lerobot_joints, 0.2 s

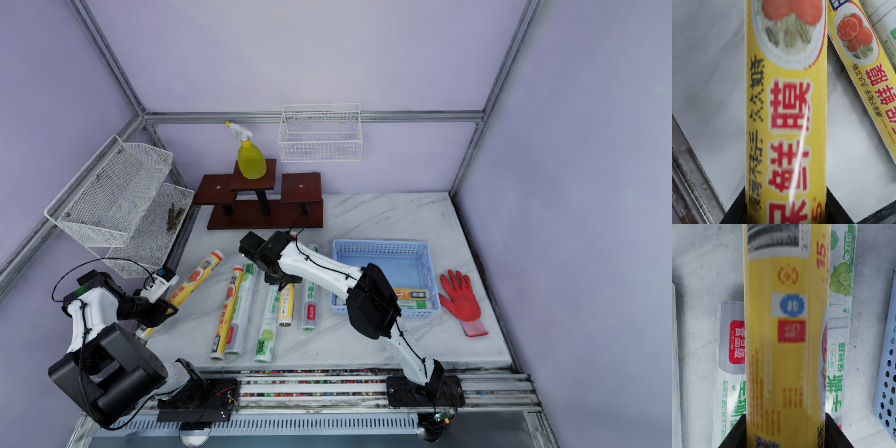R joints 58 128 120 -72 17 54, 292 74 132, 33 -1 -94, 2 -100 2, 38. L joints 47 73 51 -61 24 73, 202 414 113, 36 -22 -91, -48 -88 2, 38. Camera -119 -71 884, 63 0 -78, -1 -100 -1
{"right_j1.pos": 58.2, "right_j2.pos": 127.6, "right_j3.pos": 120.0, "right_j4.pos": -71.6, "right_j5.pos": 17.3, "right_j6.pos": 54.4, "right_grip.pos": 43, "left_j1.pos": 46.6, "left_j2.pos": 73.4, "left_j3.pos": 50.7, "left_j4.pos": -60.9, "left_j5.pos": 24.3, "left_j6.pos": 72.9, "left_grip.pos": 43}

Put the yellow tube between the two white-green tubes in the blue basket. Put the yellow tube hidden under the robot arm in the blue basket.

{"right_j1.pos": 58.1, "right_j2.pos": 126.8, "right_j3.pos": 119.9, "right_j4.pos": -71.3, "right_j5.pos": 17.7, "right_j6.pos": 54.3, "right_grip.pos": 0, "left_j1.pos": 46.5, "left_j2.pos": 73.3, "left_j3.pos": 51.0, "left_j4.pos": -61.1, "left_j5.pos": 24.6, "left_j6.pos": 73.1, "left_grip.pos": 0}
